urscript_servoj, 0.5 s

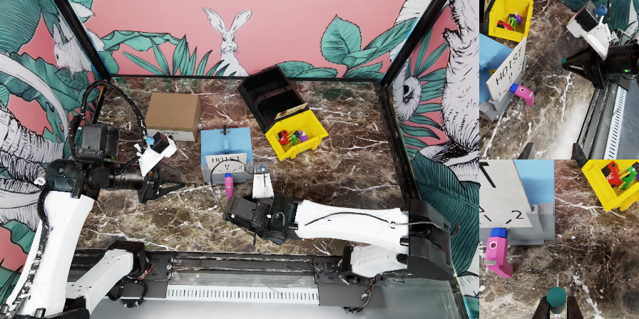R joints 75 83 57 -45 42 63, 187 -43 142, 71 5 -70, 8 -100 0, 12. L joints -4 54 62 -71 51 37, 167 160 268, 19 -81 -55, -86 -41 30, 29. Camera -97 6 875, 47 1 -88, 2 -100 0
servoj([1.3169, 1.4505, 1.0031, -0.7856, 0.7343, 1.0944]) # right
rq_move(223) # right
servoj([-0.0661, 0.9461, 1.0805, -1.2422, 0.8986, 0.6452]) # left
rq_move(175) # left

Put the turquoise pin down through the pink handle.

servoj([1.3805, 1.5629, 0.9439, -0.3871, 1.0548, 0.9497]) # right
rq_move(255) # right
rq_move(174) # left
